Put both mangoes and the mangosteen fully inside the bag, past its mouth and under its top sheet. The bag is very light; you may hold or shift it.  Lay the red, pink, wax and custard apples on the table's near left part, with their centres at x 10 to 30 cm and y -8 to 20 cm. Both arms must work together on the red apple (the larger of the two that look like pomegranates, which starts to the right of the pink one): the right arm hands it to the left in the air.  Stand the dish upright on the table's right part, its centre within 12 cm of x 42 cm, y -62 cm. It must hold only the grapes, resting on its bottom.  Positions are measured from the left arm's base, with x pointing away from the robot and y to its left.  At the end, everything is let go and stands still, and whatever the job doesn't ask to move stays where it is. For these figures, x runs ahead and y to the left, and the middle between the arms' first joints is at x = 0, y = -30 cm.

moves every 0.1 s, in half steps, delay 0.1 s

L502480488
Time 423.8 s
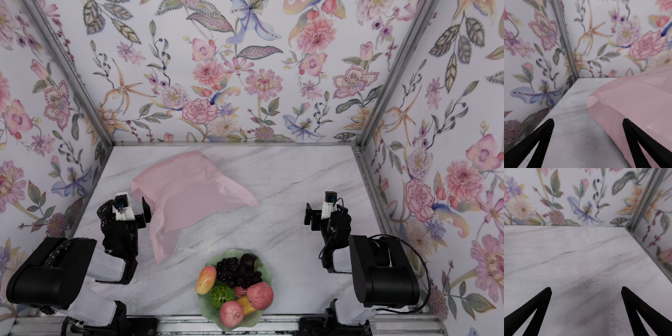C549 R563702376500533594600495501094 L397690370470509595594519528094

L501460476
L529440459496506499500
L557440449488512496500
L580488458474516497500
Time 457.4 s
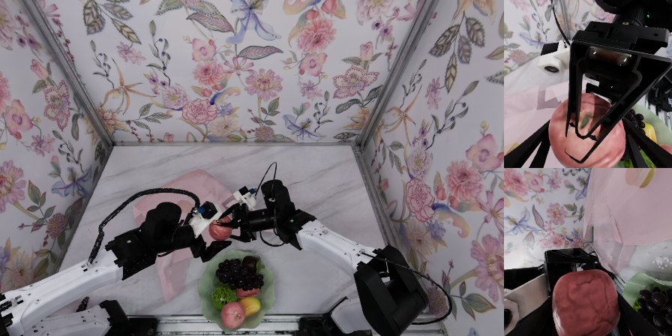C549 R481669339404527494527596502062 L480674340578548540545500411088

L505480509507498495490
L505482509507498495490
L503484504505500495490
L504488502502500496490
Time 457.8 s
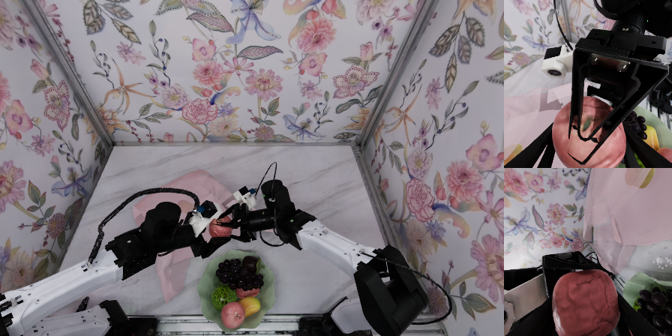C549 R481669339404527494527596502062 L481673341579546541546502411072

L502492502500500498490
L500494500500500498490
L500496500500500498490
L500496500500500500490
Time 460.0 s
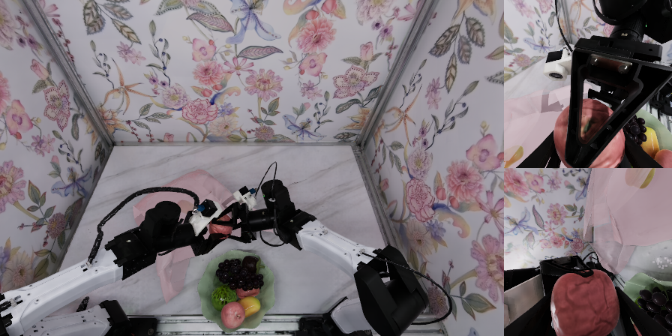C549 R481669339404527494527596502083 L481671341579545542546502411057

L500504500
L500506500
L500504500
R524494501 L479496489
R548488502 L460486481
R574486501501500494500 L433486473
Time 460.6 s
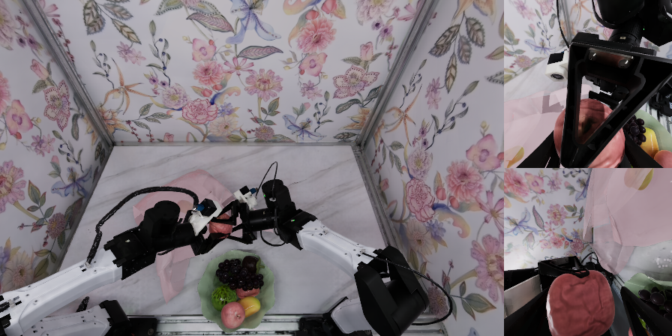C549 R483668340404527496527596502092 L480670341579544542546502411057

R587492495500496486500 L414496477497500506500
R588502491497494479500 L410512478495500509500
R571502485497490475500 L414544479488504515500
R557504479500488472500 L415564483482506518500
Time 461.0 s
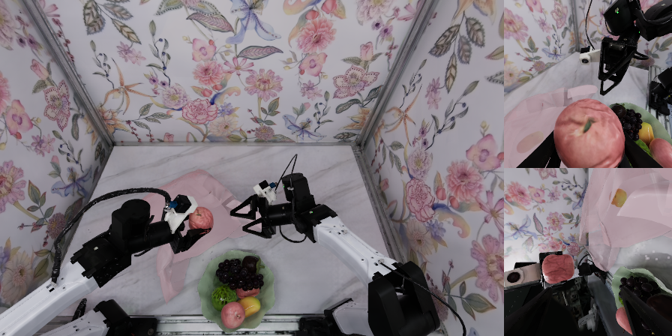C549 R496667344406534501534594504092 L467661340579539548551504414057

R551508476500486470500 L415572485479508520500
R537510479499490476500 L444566479482512516500
R540520487498494471500 L449560475482514512500
R542526489496496467500 L445552477485514510500
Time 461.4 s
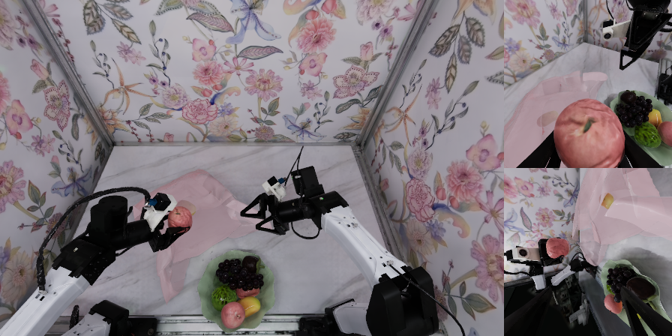C549 R503666343411545499544589509092 L453666342574546550554503416057

R549522498499496464500 L425550484485510510500
R539518497498496471500 L450542479487512508500
R541520495498496471500 L457532474489516505500
R545524494498498469500 L452528478489516505500
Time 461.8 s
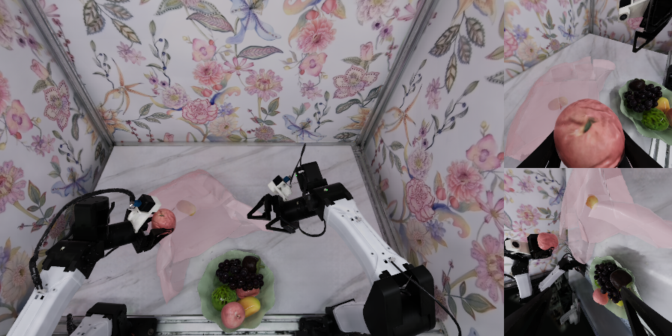C549 R509668343418557500557581512092 L441670343570550551557504418057

R551520498498498466500 L431528487487510504500
R539514497497498473500 L456524482490512501500
R541516497498498471500 L463526477490516499500
R545518496498498469500 L459526475490516499500
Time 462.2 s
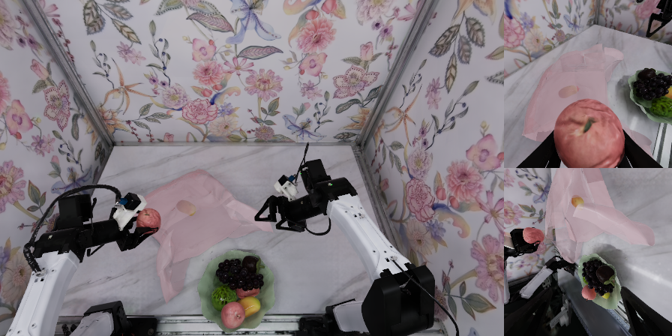C549 R515670343427568502567572515092 L429673345566556550559504419057

R552518501498500466500 L440520482490510499500
R540514499498500471500 L462514479492512497500
R543516497496500471500 L467518478491514495500
R547516498496500469500 L461520477489512493500
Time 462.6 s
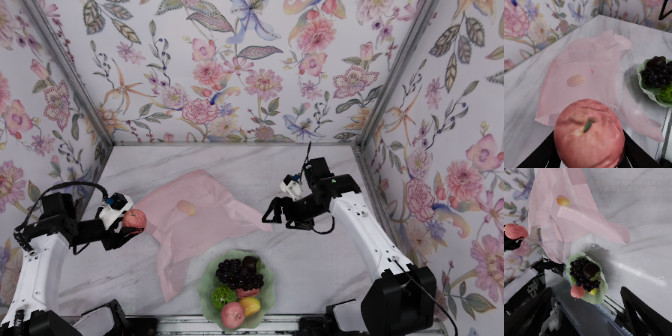C549 R521672344437578504577562517092 L417676347563560550559505419057

R554516501498500466500 L443514485491508493500
R542512499498500471500 L466512484491508491500
R543514497498500471500 L472520480491508491500
R547514498498500469500 L466528480489506493500
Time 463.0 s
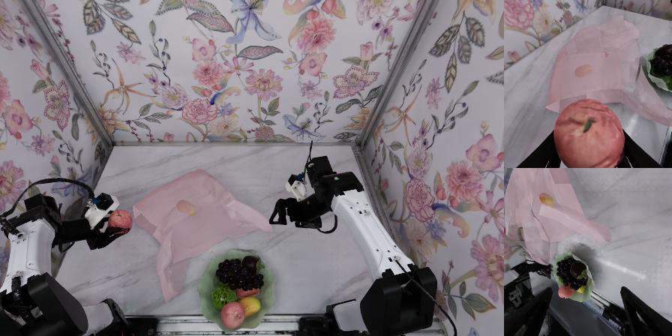C549 R527674345448585506585550519092 L405678348561562549559506420057

R554514501498502466500 L447538485487502492500
R542510499498502471500 L466532484487504492500
R544510500498502471500 L476542481487504492500
R548512500498502469500 L480554481487502494500
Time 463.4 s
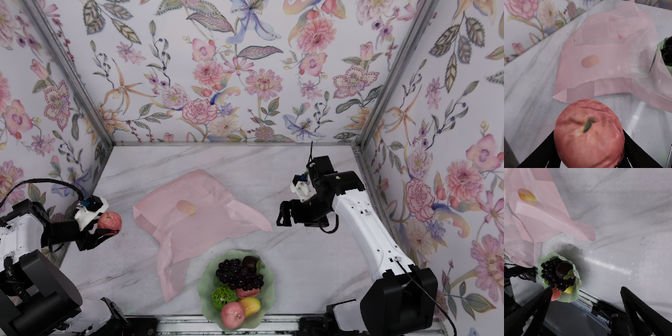C549 R532676346461592509591537520092 L395683349558564549560507420057

R556512501500502466500 L472570484485500494500
R544508500500502472500 L482560484485500492500
R547508498500502472500 L493572479485500492500
R549508498500502470500 L501582476485500492500
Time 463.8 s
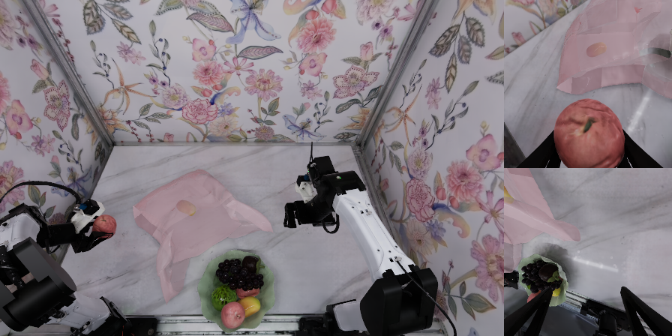C549 R538678347474596512595523521092 L388690350555567549561508421057

R553508497500502468500 L503594474483498490500
R543508495499502474500 L507580477483498490500
R539508493499502478500 L509568479487498490500
R533508492499502480500 L513558479487500488500
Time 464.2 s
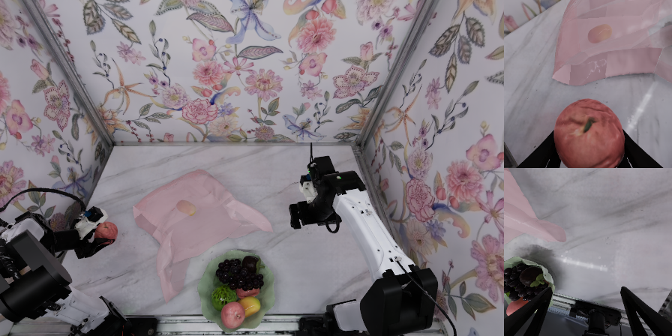C549 R544679348486598515597510522092 L385700350552570548561508422057

R532508490496502481500 L517560476486498486500
R525508491498502484500 L522556473486498484500
R519506490498502488500 L526544471486498484500
R513506490497502492500 L526536473486500482500
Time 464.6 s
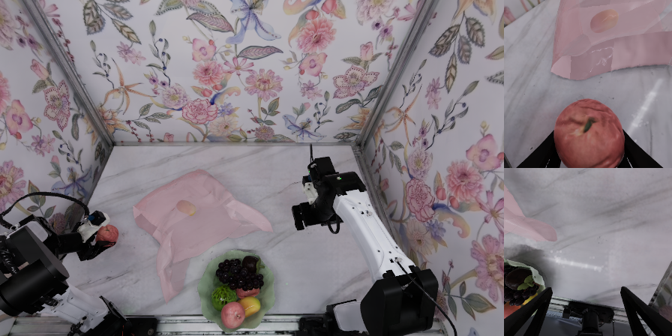C549 R547680348494599516597503523092 L384707350550571549562510422057

R509502491497502496500 L530536472486500482500
R505502493 L532538470484500480500
R505504493494502497500 L534538468484500480500
R505502491494504497500 L532538468484500480500
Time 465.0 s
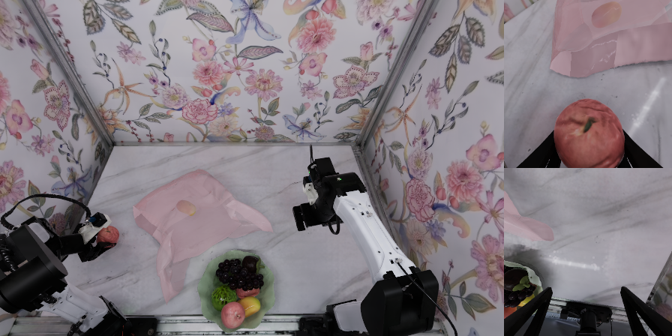C549 R548680348495599516597501523092 L383709351550571549562511422057

R503502492 L534536468484500480500
R503502492 L535528466484500480500
R501502492 L535524466484500480500
R501502496 L537520466484500480522
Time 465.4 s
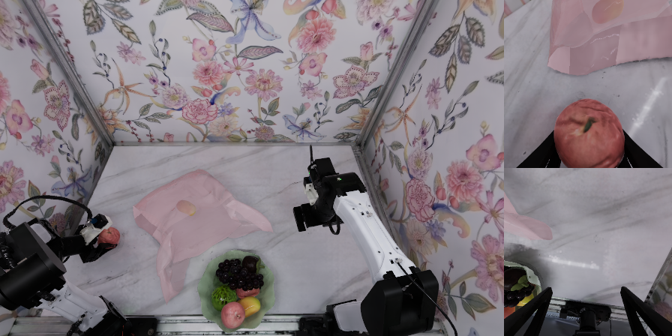C549 R548680347496599515597500523092 L383712351550571549562511422057

L537520466484500480522
L537520464484500480513
L539520465484500480500
L534516470484500480500
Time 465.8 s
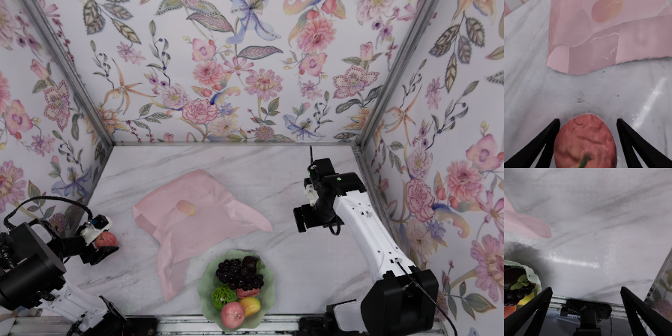C549 R548680346497599514598500522092 L383713350550571549562510422078

L525508479490500485500
L518500486493500489500
R500496502 L511498491497500494500
R500496502 L508496497
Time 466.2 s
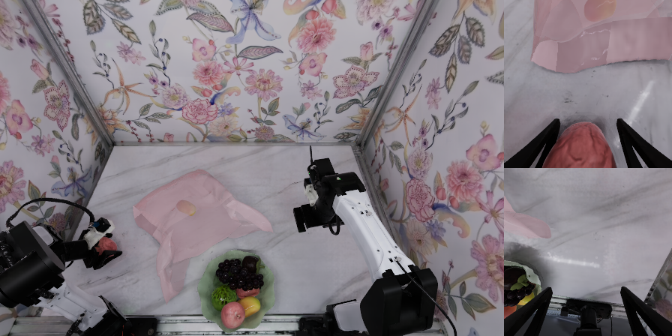C549 R548681347497599513598500521092 L386715347554571545563501422078

L504496501
L502496502
hold
L500496502
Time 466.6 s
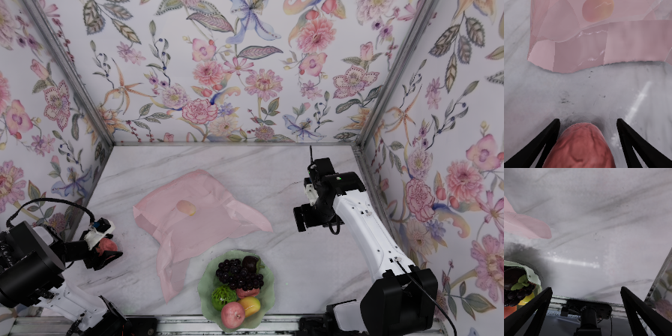C549 R548680347497599514598500521092 L387715347555571544563500422078

hold
hold
L494476497
L489454493
L487414488501504504500
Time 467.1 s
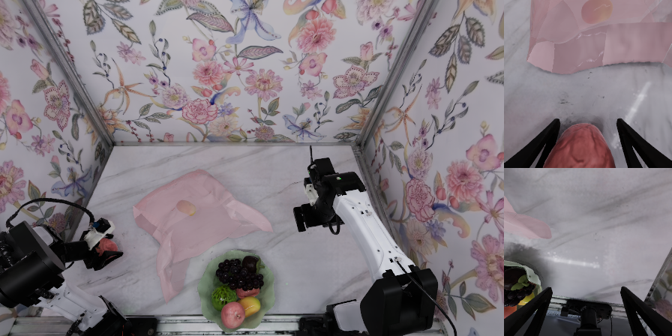C549 R548680347497599514598500521092 L387714346556570544562498422078

L487378490503510508500
L516364484500520512500
L546368472495526511500
L572404457489528509500
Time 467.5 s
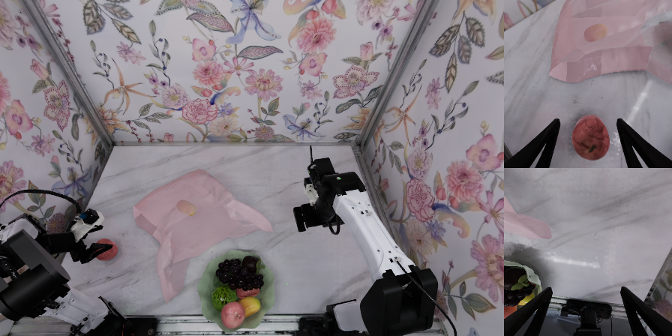C549 R548680347497599514598500521092 L386696346555570545559505419078

L585434452487528510500
L581454452485524510500
L551474464487516510500
L549486466489512511500
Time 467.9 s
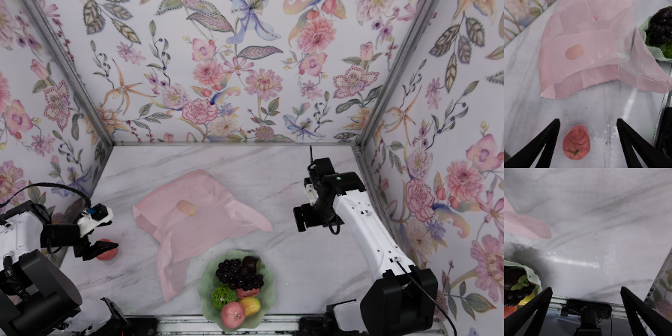C549 R548680347497599514598500521092 L399684342559573535546506411078

L555496467488512513500
L570496461490514515500
L548500468491508511500
L544502469491504511500
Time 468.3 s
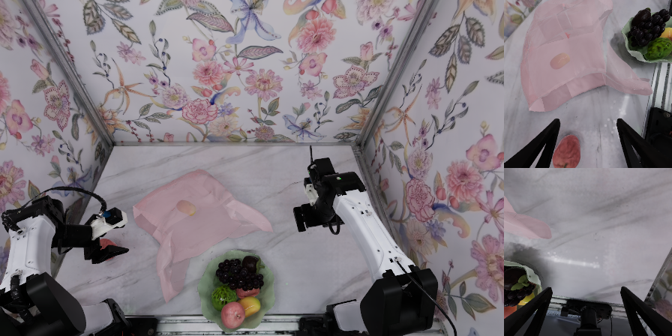C549 R548680347497599514598500521092 L411681337559575528536507407078

L548506468488506513500
L567504462490510515500
L541500477494504513500
L537502481494500513500
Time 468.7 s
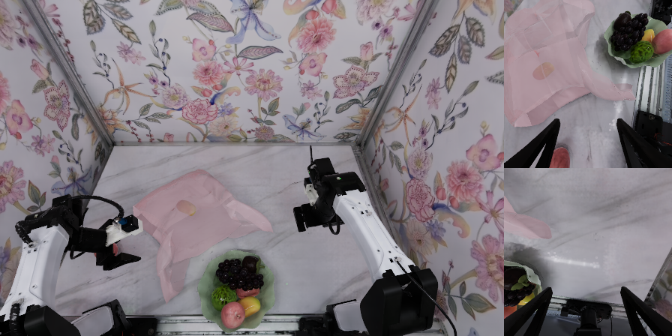C549 R548680347497599514598500521092 L422680331560577521526505404078

L541504481494500515500
L558504471494508515500
L536500484500500514500
L532502490500496514500
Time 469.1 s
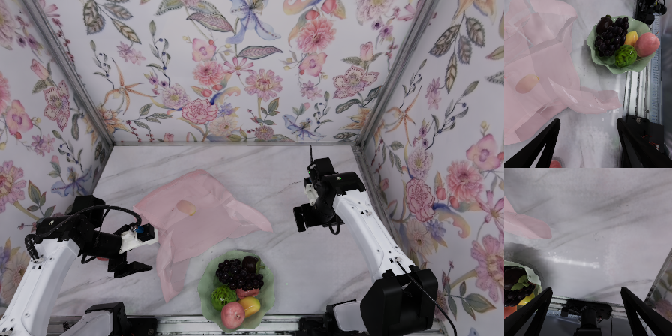C549 R548680347497599514598500521092 L433680325559580513517503401078

L540504487498496516500
L557500479502504516500
L537500497502496514500
L534496502506490513500
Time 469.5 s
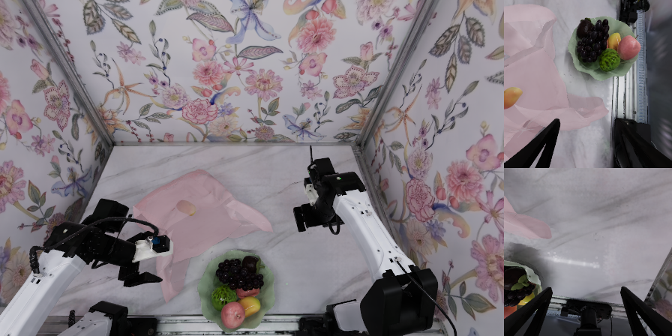C549 R548680347497599514598500521092 L443680318556583504507500400078

L542494501506490513500
L562490488509500511500
L544488506511492507500
L547484512513490506500
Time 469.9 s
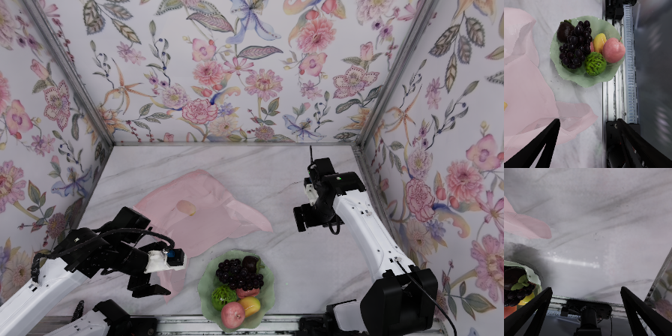C549 R548680347497599514598500521092 L451680310551586497498497400078

L557480509515490506500
L577476496515500506500
L563470514516492500500
L564470516517490496505
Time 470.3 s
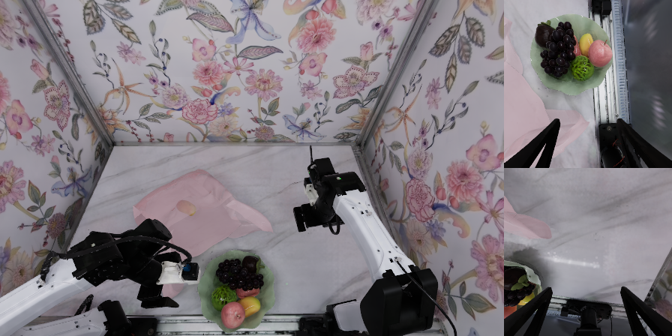C549 R548680347497599514598500521092 L458681303544589491491495401078

L572472507517492496505
L588470487517502496500
L572468503517496492500
L569480511517496490500
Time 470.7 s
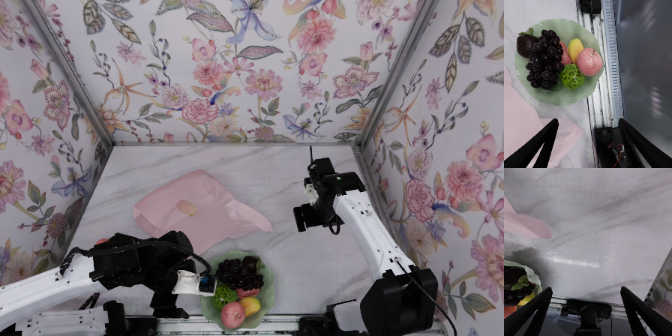C549 R548680347497599514598500521092 L466682298538592488485493401082

L567490513515496490500
L572494505515502492500
L572492507513502490500
L567484513514498486500
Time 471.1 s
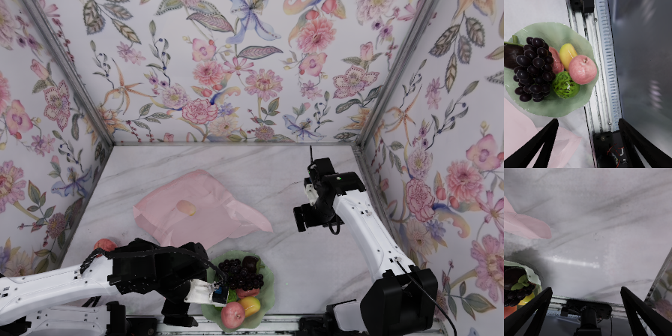C549 R548680347497599514598500521092 L472685294533593486481492402082

L558484518514496484500
L552486521514496484500
L548490522514496486500
L544494522514498488500
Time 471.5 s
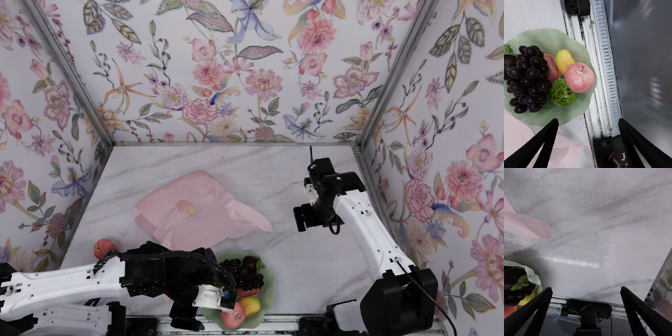C549 R548680347497599514598500521092 L475687293533593486479492403082

L540498519514498488500
L538498519514498488500
L536500519514498488500
L532500520513498490500
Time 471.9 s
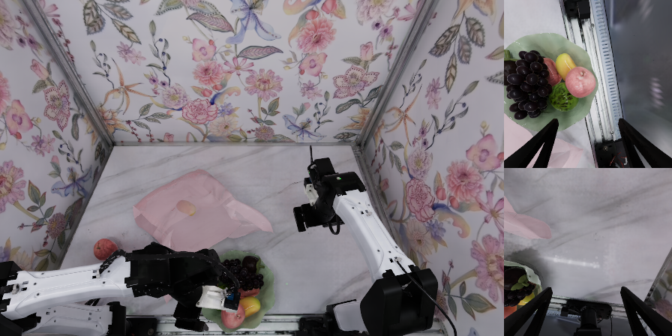C549 R548680347497599514598500521092 L478688293534593485478493403082

L528498520511498491500
L526494519513496490500
L526492519513496490500
L526492519513496490500
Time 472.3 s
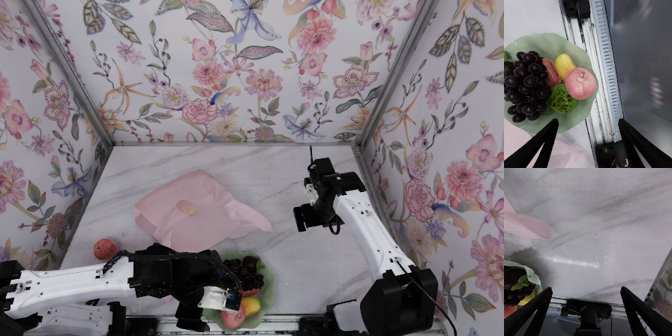C549 R548680347497599514598500521092 L478688293533593485477493403082

L523492521513496490500
L522492519511496491500
L514494514507498495500
L509496507
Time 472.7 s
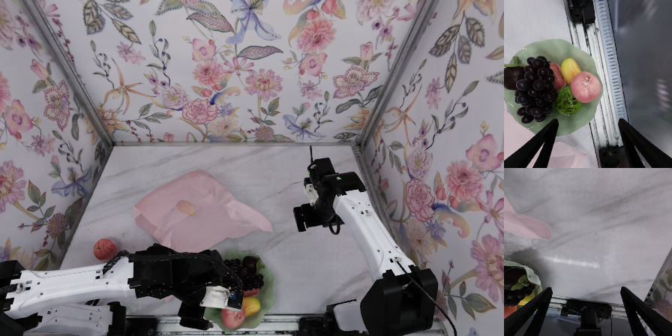C549 R548680347497599514598500521092 L480688295536593490478498402082

L506496503
L504496501
L502496500
L502494500
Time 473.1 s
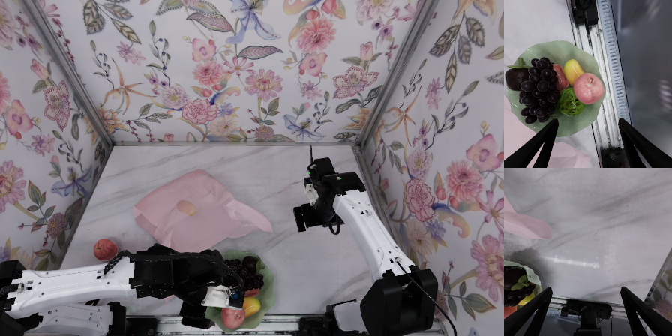C549 R548680347497599514598500521092 L481688296537593491478499402083

L502494498
L502494498
L502494498
L502496498
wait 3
L508514497
L521530495
L533552492
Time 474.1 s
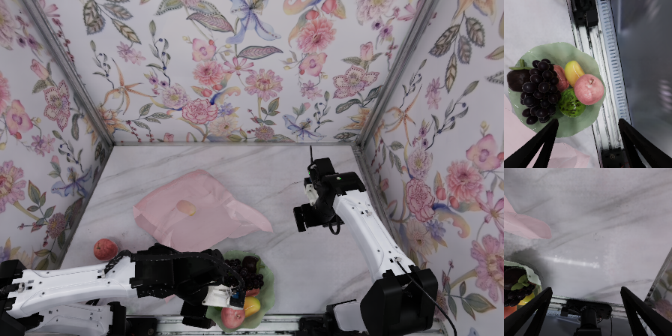C549 R548680347497599514598500521092 L482688295537593491478499402083

L537564493
L531566496
L526558499
L524548501502496496500
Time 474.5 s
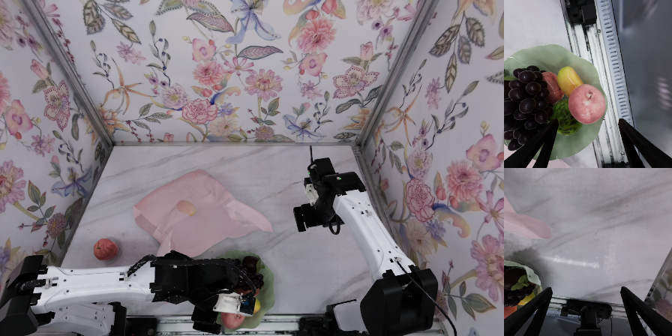C549 R548680347497599514598500521092 L487696294535593489476498403083

L518542500502496496500
L512538502
L505530505
L501528504
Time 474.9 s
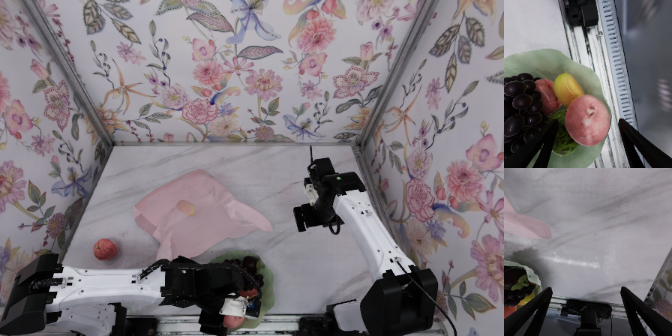C549 R548680347497599514598500521092 L490701293537592489477498403083

L499528504
L500534502
L498536502
L498536502
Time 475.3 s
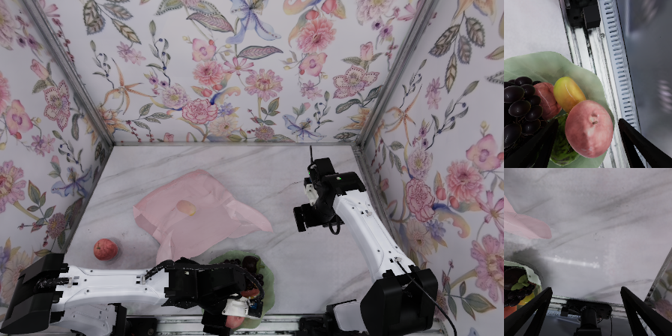C549 R548680347497599514598500521092 L492703293538592490477499403083

L496528501502496502495
L494522503502496502495
L492518503502498502490
L490518503502498502490
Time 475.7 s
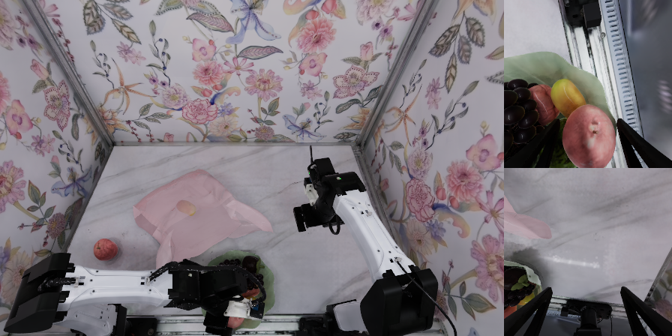C549 R548680347497599514598500521092 L493704293538592490477499403076

L490520503501498504490
L488520502501498504490
L490516503501498504490
L494510503502498502490
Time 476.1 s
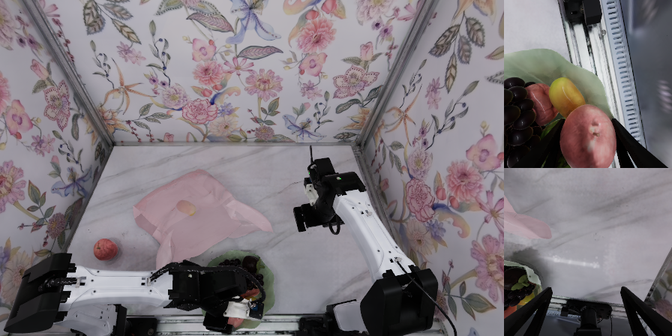C549 R548680347497599514598500521092 L492705293538592490477499403061

L494508503502498502490
L494506503502498502490
L494504501500500502490
L494504499500500502490
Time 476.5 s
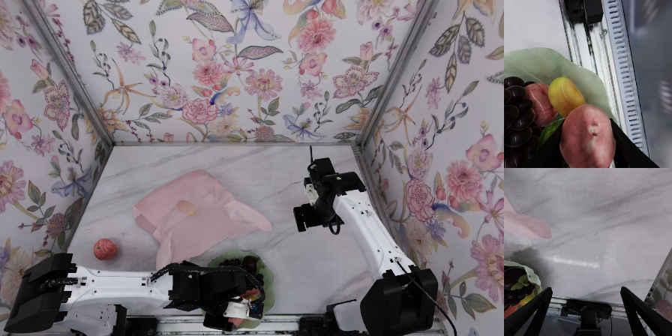C549 R548680347497599514598500521092 L492706293538592490478499402053

L494502499500500502495
L494502499500500502495
L494502499500500502495
L494502499500500502505
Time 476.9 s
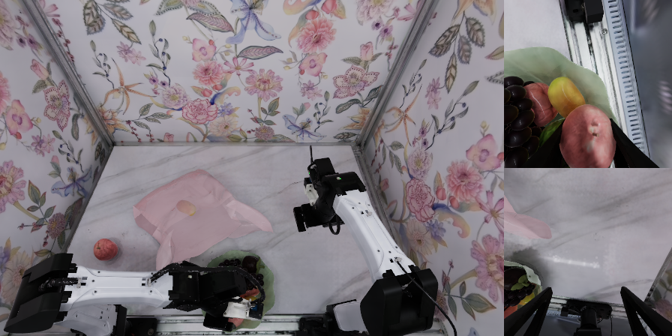C549 R548680347497599514598500521092 L492706293538592491478499402053

L496502499
L496500499
L496500499
L496500499
L496500499
L496500499
L496500499
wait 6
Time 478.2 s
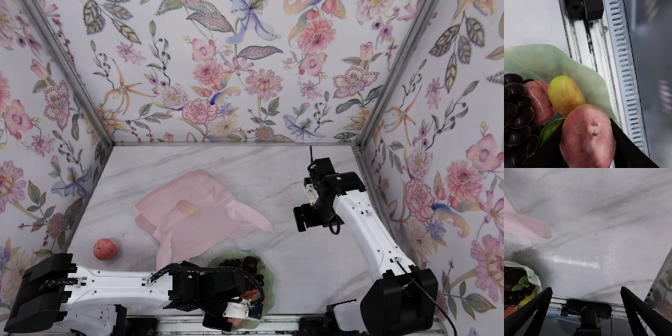C549 R548680347497599514598500521092 L491707293537592491478499402053

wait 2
L508476501
L514452502
L520406503500492498500
L530366504501484492500
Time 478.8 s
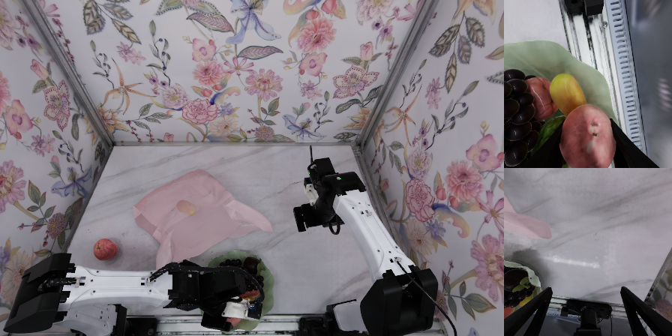C549 R548680347497599514598500521092 L490705293534594491479498402053

L524342517502472488500
L507338527500464486500
L481386550499464490500
L465432566499466492500
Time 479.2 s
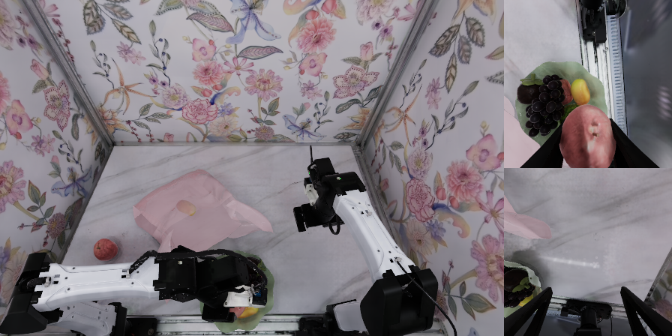C549 R548680347497599514598500521092 L492684296538593496490500401053

L460466579499468494500
L479476556501478492500
L478484550501484490500
L471488551502484488500
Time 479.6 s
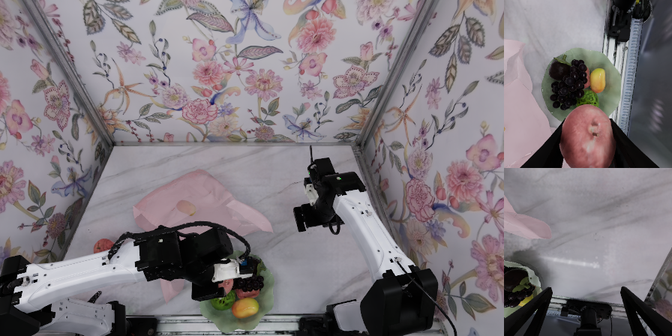C549 R548680347497599514598500521092 L484679307536593502507499400053

L460490563502480488500
L476484549504488486500
L475484539504490484500
L467488538504490484500
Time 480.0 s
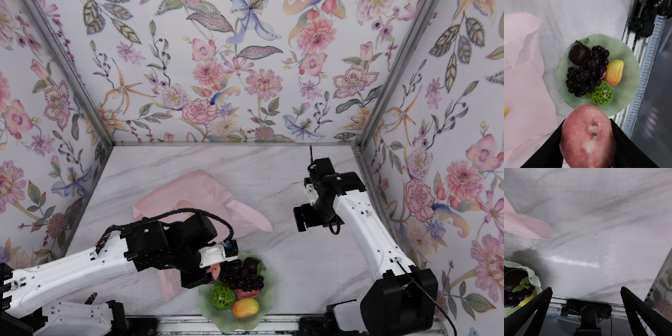C549 R548680347497599514598500521092 L474681315535593507520499402053

L452490544504486484500
L469484538506490485500
L468484528506492485500
L460486525506492487500
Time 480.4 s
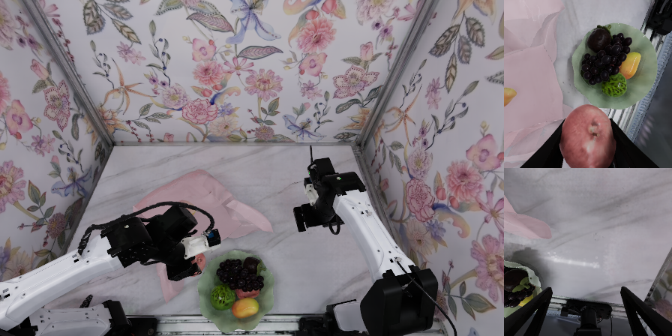C549 R548680347497599514598500521092 L463681320535593511531499405053

L444490527506488487500
L461486523506492487500
L460486515506494487500
L454488514505494489500
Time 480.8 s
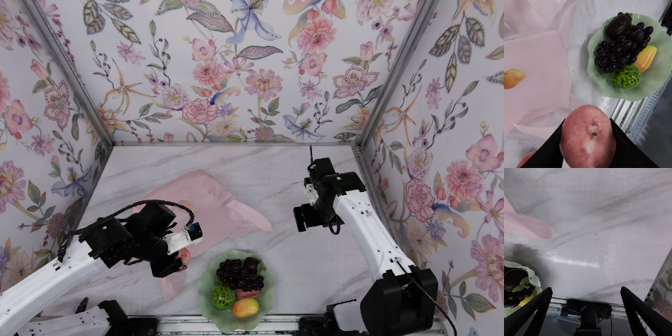C549 R548680347497599514598500521092 L452682323535592515541499409053

L438490514507488489500
L458488511507494489500
L459488507507498489500
L453490508507496489500
